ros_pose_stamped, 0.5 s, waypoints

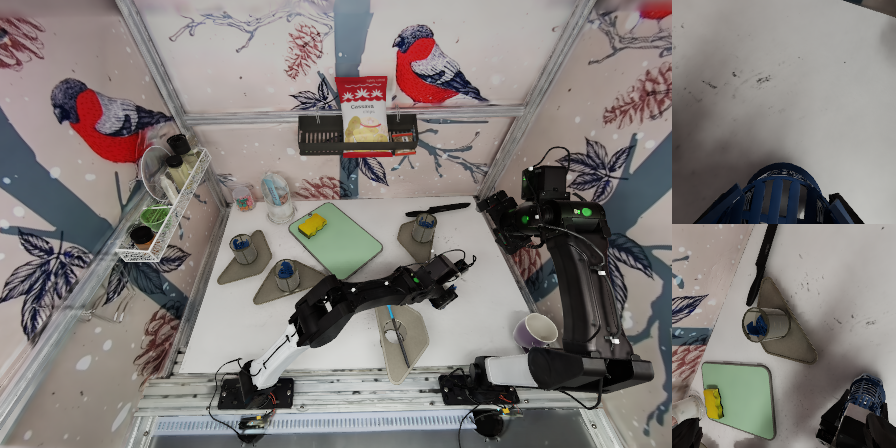R 316 -322 337, 61 2 -79, -69 -48 -54, 88. L 259 -260 90, 29 -65 -71, -91 -42 0, 52. Camera -131 70 880, 65 1 -76, -1 -100 -2
right_pose: {position: {x: 0.3163, y: -0.3215, z: 0.3371}, orientation: {x: -0.815, y: 0.481, z: -0.274, w: 0.171}}
right_gripper: {position: 0.0877}
left_pose: {position: {x: 0.2590, y: -0.2605, z: 0.0896}, orientation: {x: 0.778, y: -0.498, z: 0.322, w: 0.209}}
left_gripper: {position: 0.0515}

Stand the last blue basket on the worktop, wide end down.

right_pose: {position: {x: 0.3164, y: -0.3216, z: 0.3369}, orientation: {x: -0.815, y: 0.482, z: -0.274, w: 0.171}}
right_gripper: {position: 0.0888}
left_pose: {position: {x: 0.2580, y: -0.2585, z: 0.0898}, orientation: {x: 0.778, y: -0.498, z: 0.323, w: 0.208}}
left_gripper: {position: 0.0884}
